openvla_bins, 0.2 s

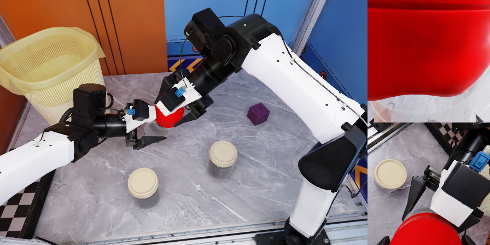R -34 -26 547, -68 57 45, -63 -78 2, 66. L -64 5 633, 92 -2 40, 14 95 -27, 73. Camera 714, 1 -63 -78

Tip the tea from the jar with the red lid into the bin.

128 128 129 129 127 128 70 128 128 128 128 128 128 89
